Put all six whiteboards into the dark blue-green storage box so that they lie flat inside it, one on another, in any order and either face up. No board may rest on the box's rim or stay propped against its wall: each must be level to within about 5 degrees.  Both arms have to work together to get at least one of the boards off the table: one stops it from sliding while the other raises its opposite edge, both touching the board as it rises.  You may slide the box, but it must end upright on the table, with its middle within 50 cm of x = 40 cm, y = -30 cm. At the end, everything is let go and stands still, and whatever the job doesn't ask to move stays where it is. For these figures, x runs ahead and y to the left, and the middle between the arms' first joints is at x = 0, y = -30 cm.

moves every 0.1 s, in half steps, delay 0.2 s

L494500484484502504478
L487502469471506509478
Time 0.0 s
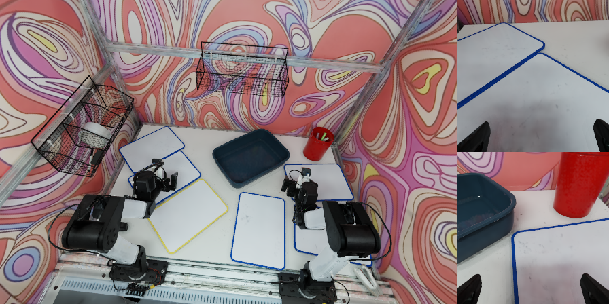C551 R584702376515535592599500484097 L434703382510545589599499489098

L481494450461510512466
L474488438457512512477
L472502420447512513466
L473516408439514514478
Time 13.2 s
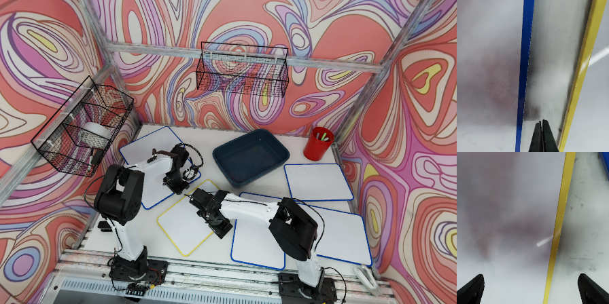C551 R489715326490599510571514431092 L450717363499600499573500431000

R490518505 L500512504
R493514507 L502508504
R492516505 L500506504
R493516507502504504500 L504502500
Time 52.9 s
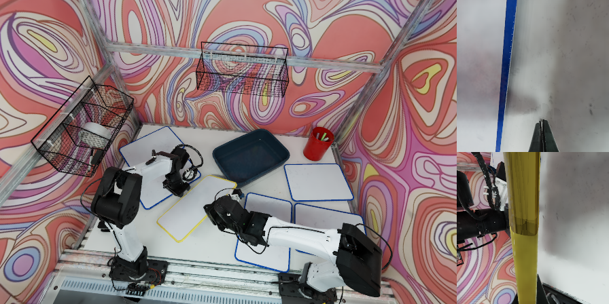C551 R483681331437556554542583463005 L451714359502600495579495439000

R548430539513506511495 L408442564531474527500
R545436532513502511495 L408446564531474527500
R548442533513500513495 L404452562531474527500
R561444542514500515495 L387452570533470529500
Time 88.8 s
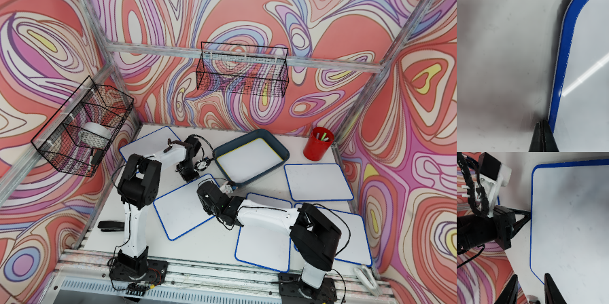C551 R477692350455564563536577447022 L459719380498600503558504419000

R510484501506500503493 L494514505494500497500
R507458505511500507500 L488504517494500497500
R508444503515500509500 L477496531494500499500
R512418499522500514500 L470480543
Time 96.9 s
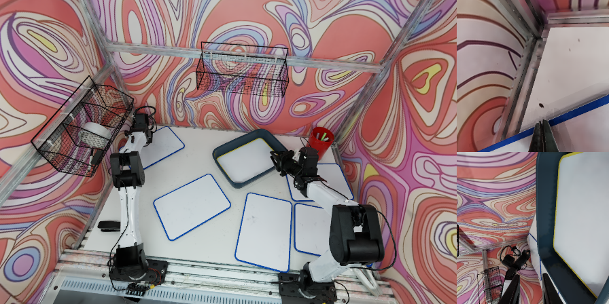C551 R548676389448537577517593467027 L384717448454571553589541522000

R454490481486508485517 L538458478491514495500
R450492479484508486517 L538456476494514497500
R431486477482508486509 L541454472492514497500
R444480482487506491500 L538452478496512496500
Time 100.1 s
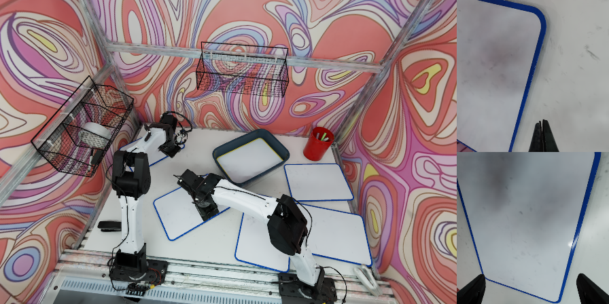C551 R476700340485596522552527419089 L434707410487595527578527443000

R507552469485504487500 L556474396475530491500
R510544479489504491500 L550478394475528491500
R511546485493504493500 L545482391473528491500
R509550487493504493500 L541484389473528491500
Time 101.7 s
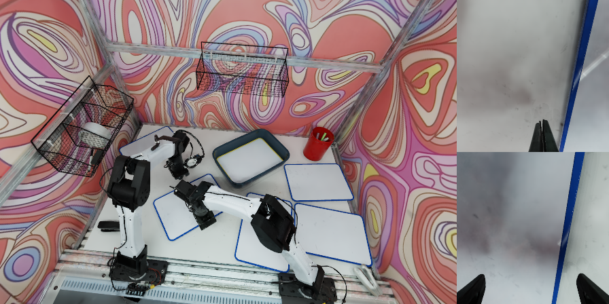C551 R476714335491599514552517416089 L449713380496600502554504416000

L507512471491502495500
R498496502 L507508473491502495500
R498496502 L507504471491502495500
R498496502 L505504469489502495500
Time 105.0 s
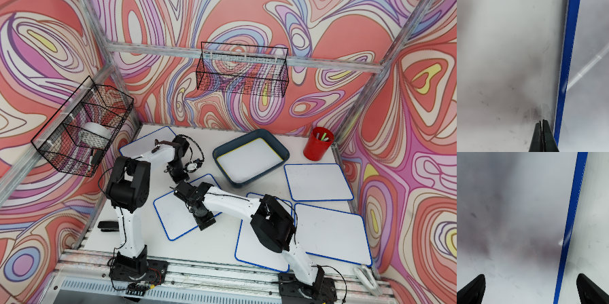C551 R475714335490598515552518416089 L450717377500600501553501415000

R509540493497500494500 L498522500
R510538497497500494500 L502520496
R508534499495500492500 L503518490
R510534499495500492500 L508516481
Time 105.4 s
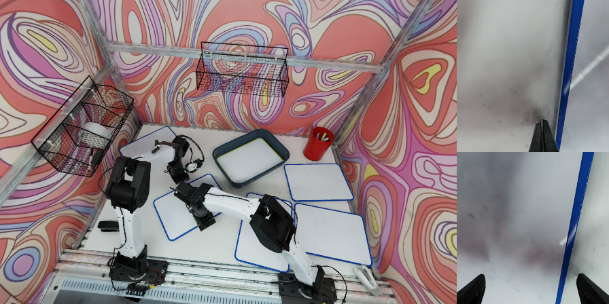C551 R475716336489598515551519416089 L450718377500600502553501415000

R510530497495500492500 L511514475
R508524495 L515510472
R508522495 L517504472
R508522495 L519506468
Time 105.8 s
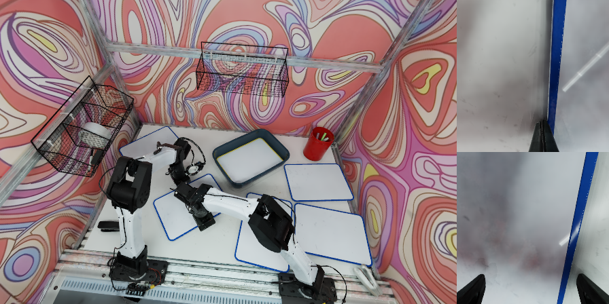C551 R475717336490598515552518416089 L451719374499600500552501415000

R508522495 L517506468
R508522495 L513506471
R504518502502500498500 L511508471492498499500
R501514506 L513508471490498499500
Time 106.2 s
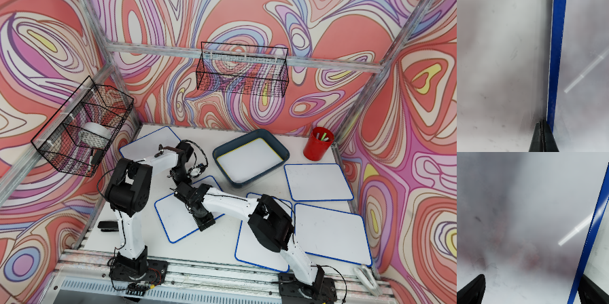C551 R475717336490598514552517416089 L453719372498600504552504415000

R501514506504500500500 L513508471488500497500
R497512510506500501500 L513508469488500497500
R495508515508500503500 L513508469487500495500
R495508515508500503500 L513508469487500495500
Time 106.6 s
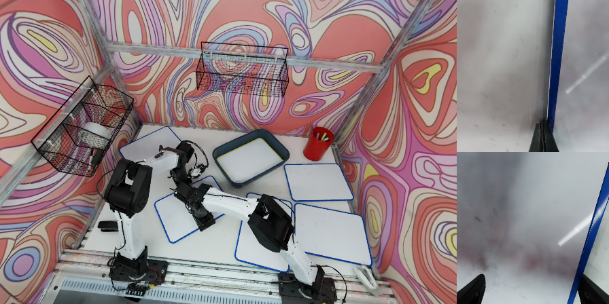C551 R475717336490598514552517416089 L453719372497600505553505415000

R495508513508500503500 L513508469487500495500
R495508513508500501500 L513508469488500497500
R495508513508500503500 L513508469488500497500
R495508515508500503500 L513508469488500497500
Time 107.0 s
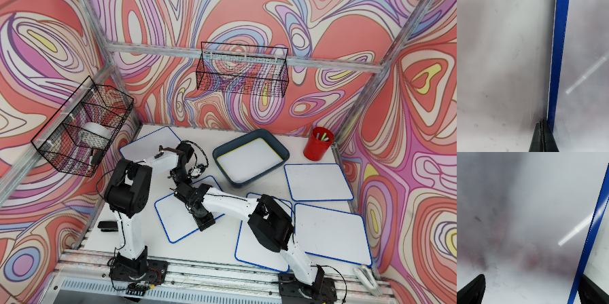C551 R475717336490598514552517416089 L453719372497600505553506416000

R495508515508500503500 L513508469487502495500
R495508513508500503500 L513508469487502495500
R495508513508500503500 L513508469485502495500
R495508513508500503500 L513508469485502495500
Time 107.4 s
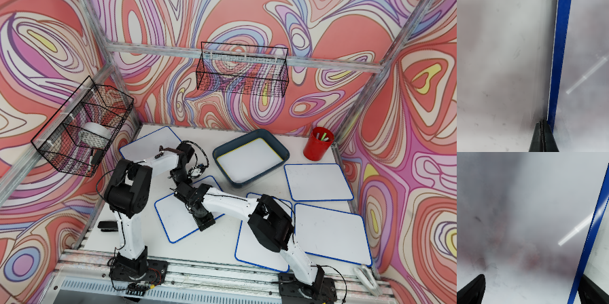C551 R475717336490598514552517416090 L453719372497600506554507416000

R495508515508500503500 L513508469485502495500
R495508515508500503500 L513508469485502495500
R495508513508500503500 L511508471485502495500
R495508513508500503500 L511508471485502495500
R495508515508500503500 L513508471485502495500
R484504524517500508500 L515506472485502495500
R473498535524500514500 L518504476485502495500
R474492537530502517500 L518504476485502495500
R476488539534502521500 L517504474485502495500
R478482538540502522500 L517506474485502495500
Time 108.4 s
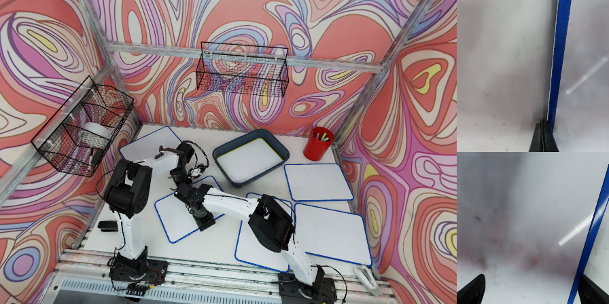C551 R475717335489598515552518416090 L453719372497600506554507416000

R478478538542504522500 L515508474485502495500
R478472538542504522500 L513510474485502495500
R480466538543506524500 L513510474485502495500
R482458536543506526500 L513512474485502495500
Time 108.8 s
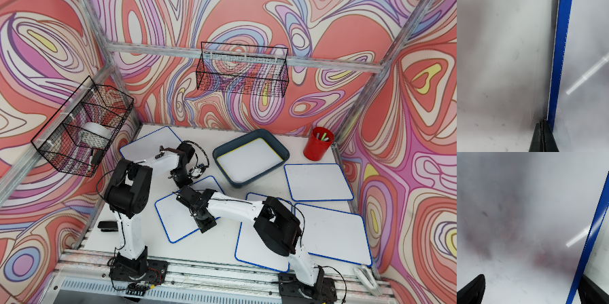C551 R475716335484596523551528419090 L454719372497600506554507416000

R481450534543506526500 L513516474485502495500
R483446534541506526500 L513516474485502495500
R483440534539506524500 L513518474485502495500
R483438534537508524500 L513518474485502495500
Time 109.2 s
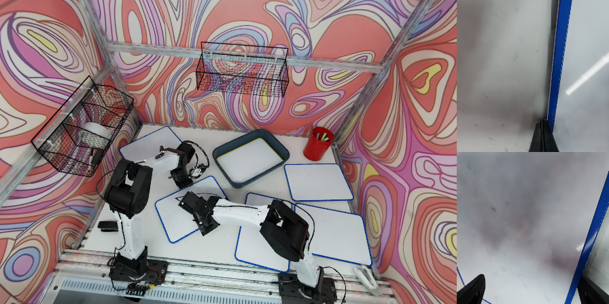C551 R475714334478592533550540423090 L454719372497600506554507416000

R481438534532506521500 L511518475485502495500
R483436532530506521500 L508520477485502495500
R485434528528506521500 L508520477485502495500
R489432525528506521500 L508520479485502495500
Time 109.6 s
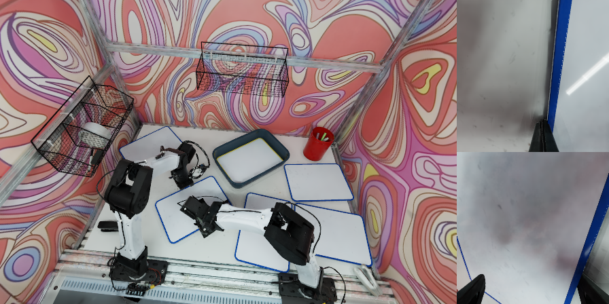C551 R476714334475589539549546426090 L454719372497600506553507416000

R488430523528506521500 L506520479486502497500
R487430526526506519500 L504520481488500497500
R487432527524506520500 L504520481488500497500
R485432532524506520500 L502520484488500497500
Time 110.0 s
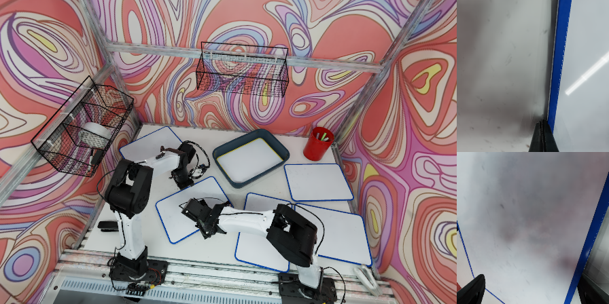C551 R476713333474587542549550428090 L455719372498600505553505416000

R485432530522506520500 L502520484488500497500
R485432530522506518500 L502520484488500497500
R483432530522506518500 L502520484488500499500
R481434528520504518500 L500520484490500499500
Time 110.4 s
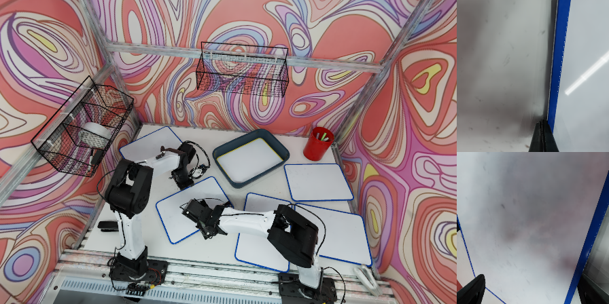C551 R477713333474586543548550428090 L455719371498600505553505415000

R479438526518504518500 L500520484490500499500
R479450526516504516500 L500520484490500499500
R479464526514504515500 L500520484490500499500
R478474524511504513500 L500520484490500499500
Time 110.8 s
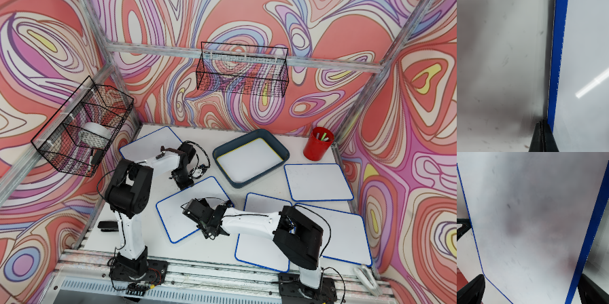C551 R477708333472584547547554430090 L455719371498600505553505415000

R478478524511502513500 L500520484490500499500
R478478524511502513500 L500520484490500499500
R478478524511502513500 L500520484490500499500
R478478524511504513500 L500520484490500499500
R478478524509504513500 L500520484490500499500
R478478522509504513500 L500520484490500499500
R478480522509502513500 L500520484490500499500
R478478522509502513500 L500520484490500499500
R478478522509502513500 L500520484490500499500
R478478522509502513500 L500520484488500499500
R476460525520504518500 L500520484490500499500
R475442527529504525500 L501520486490500499500
R476432525535504529494 L499522486488500499500
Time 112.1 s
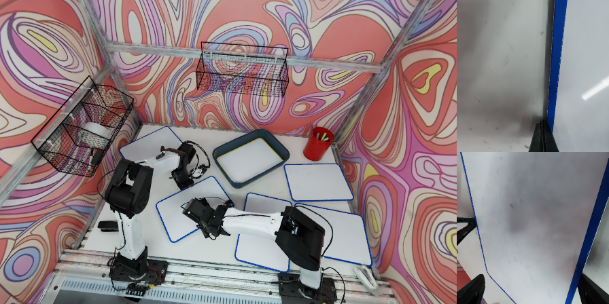C551 R477708333472583548547555431090 L455719371499600505553505415000

R478430520535504531494 L499522488488500499500
R482438516533502527493 L497522488488500499500
R486454505526500521500 L495522490488500499500
R493476495513496509490 L491522495490500501500
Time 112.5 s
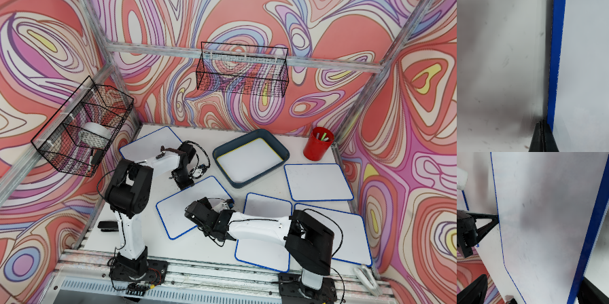C551 R476699335465572560539569439085 L455719371499600504553504415000

R497492490502494500492 L490524499492500503500
R491500493497490494485 L486522503494500505500
R490502497493490493489 L484522506494500505500
R484504500491490491484 L484524506494500505500
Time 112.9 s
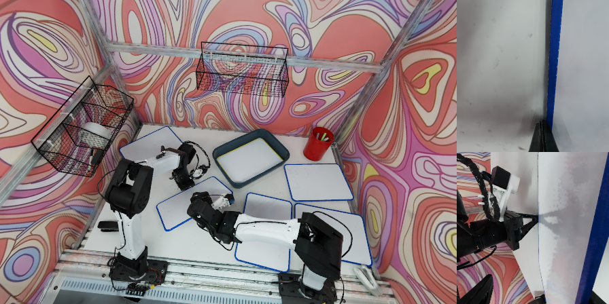C551 R475689339460558571528582449072 L456719370501600502553501415000

R482506502491490491490 L484524506496500504500
R490526499487490487482 L483522508497500506500
R495550492484490482487 L483522508497500506500
R500568482482488480477 L483522508497500506500
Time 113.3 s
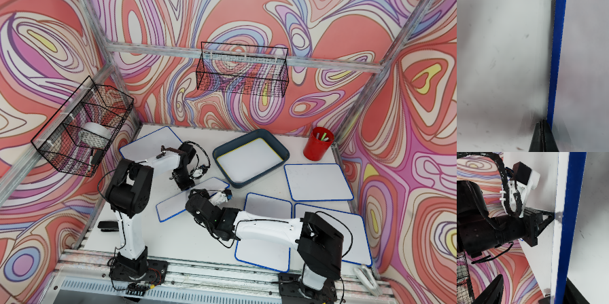C551 R472682342457553573524585453052 L457719370502600501553500415000

R502578476480488480484 L483522510499500506500
R505588469480488480473 L483520510499500506500
R508594465480488480481 L483518510
R508592465480488480483 L479514514
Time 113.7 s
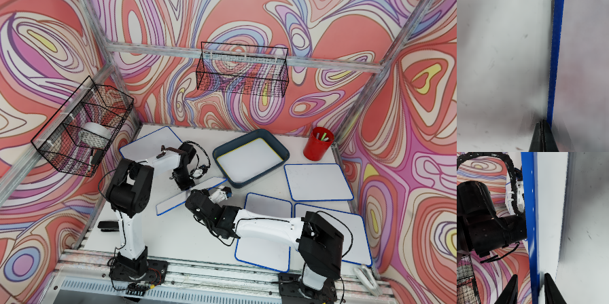C551 R471680343457552574523586454017 L457719370502600500553499415000

R509588467478490480488 L478512518
R507570471480492486489 L471504529
R508554475485492489490 L464496540
R509526471491492493490 L459480552
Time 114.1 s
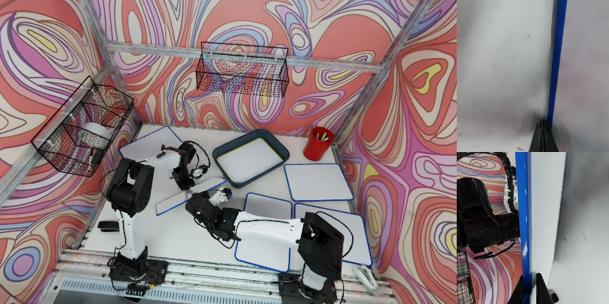C551 R472681342457552574526585455011 L457719370501600499553498415000

R509496469498492498490 L452464563507500505500
R505488473500492500491 L449450572519488508500
R502486478500494502492 L452440577533474509500
R496500480496492498493 L447438590541466510500
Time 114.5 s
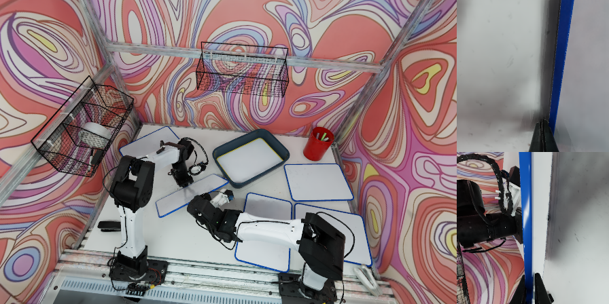C551 R474682341458552574527585455008 L454717374502600494554494416000

R492512483494492497493 L441428607547460511500
R492514483494492497493 L441424613550464513500
R503486488496492498494 L437418627556462512500
R512458495500492500495 L433418631558462514500
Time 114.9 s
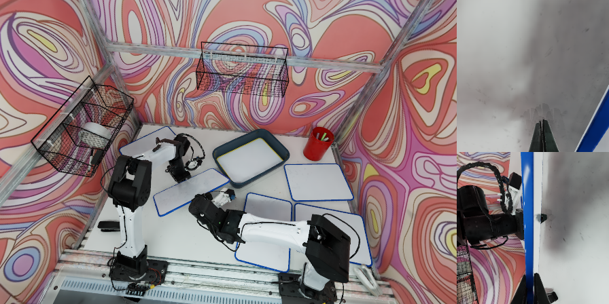C551 R475680340457551575526586457006 L450715377501600498563498422000

R512462495500492500495 L439426615552468513500
R512464497498492500495 L441428611550472513500
R529476509498494496495 L439432611548470513500
R549480523497494494495 L434430619550466515500
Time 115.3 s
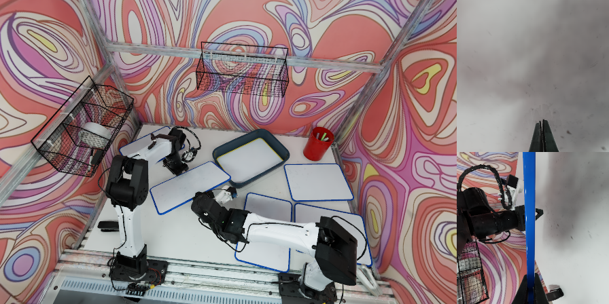C551 R476673340455547576524588459005 L447711386499600508573506431000

R566476531498494496495 L427430628554462515500
R552490519495490494495 L431442612548468515500
R550502517496488496495 L426454606544468516500
R548516517495486494495 L425456610544466518500
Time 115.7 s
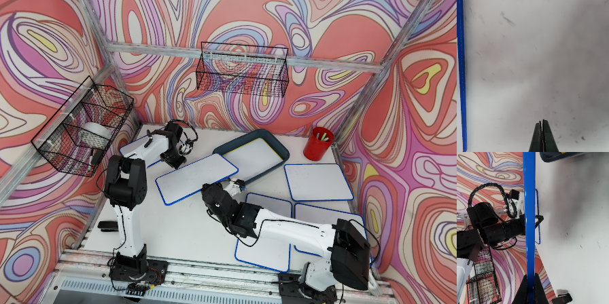C551 R484665346456543579521590462005 L443706394497598519579514441000

R559524522495484494495 L418450621548462517500
R542518518496486496495 L423446610546466515500
R538508518498484502495 L421444611548466515500
R536506520500482504495 L417444611548464517500
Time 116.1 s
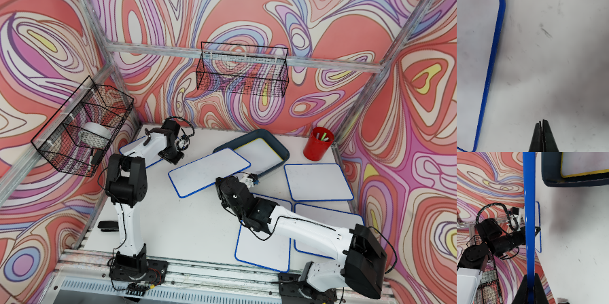C551 R496665351458543580522590463005 L439706401493597525585519451000

R547508525500482504495 L412446620550462517500
R536508520500484504495 L416446607546466517500
R532508519500482504495 L412446603548464517500
R532508521501480506495 L408444606548462517500
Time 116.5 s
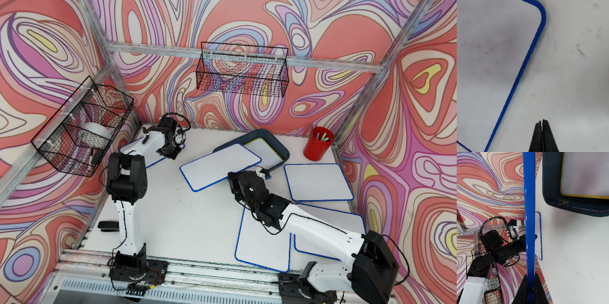C551 R507664357459541581520591464005 L434706409488594532589524462000

R541512526501480506495 L401442613552458519500
R526510517501482506495 L412442600548464517500
R502506502501480506495 L422442582542470518500
R505504506503478506495 L418440585544470518500
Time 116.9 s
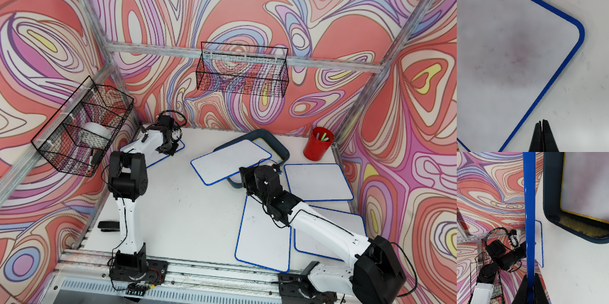C551 R517665363459539582519592466005 L428706416483591538592528474000

R524506518503478508495 L407444594548464517500
R548508533505482508495 L394448603550460519500
R532508523503482508495 L399446593546462517500
R522508520505478508495 L397442591548462519500
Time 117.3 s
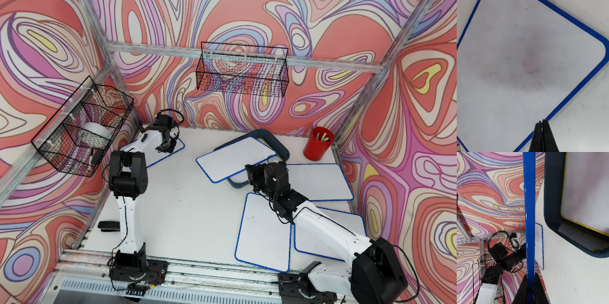C551 R526666368458537583518593468005 L423707422478588542594531485000

R523512524505476508495 L395440589552460519500
R531518531505476508495 L387442594554456519500
R525522528501480506495 L396442585550460519500
R521528528501478506495 L390444584548460519500
